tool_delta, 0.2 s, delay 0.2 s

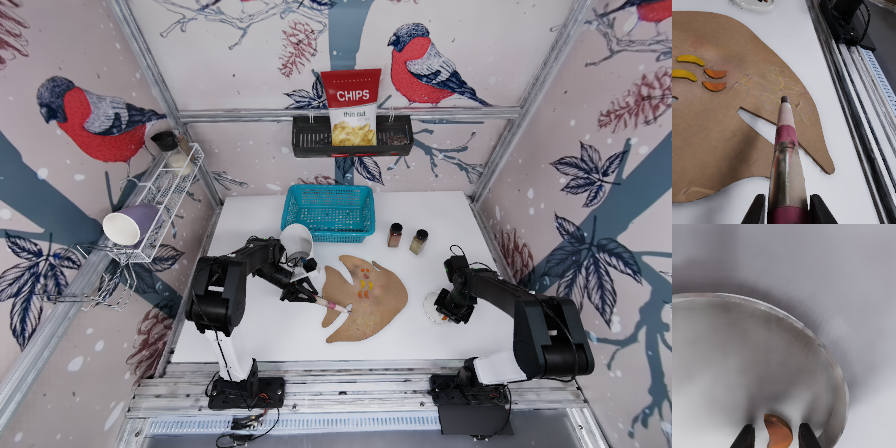R 355 875 330, 0 100 -1, 79 -1 -61, 24. L -73 789 360, 81 52 -28, -11 -33 -94, 24. Camera 891, 0 77 63, 100 0 0

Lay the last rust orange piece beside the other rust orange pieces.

R499500501500500500476 L500500500500500500476
